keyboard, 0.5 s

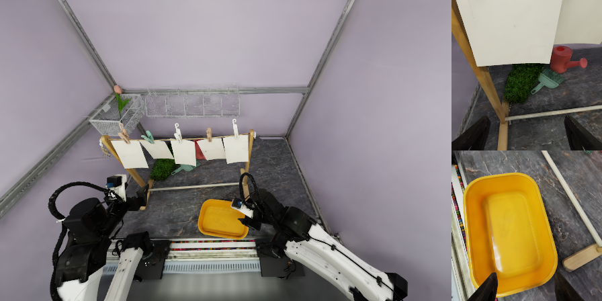R 72 637 167, -56 78 27, 35 -7 93, 60. L -367 517 236, 1 35 94, 100 6 -3, 81. Camera 792, 0 77 64, 100 0 0

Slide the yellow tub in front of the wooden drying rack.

R> a56 f17 s66 q10 l10 x11 L> a9 r86 w8 i1 e5 l2 x18
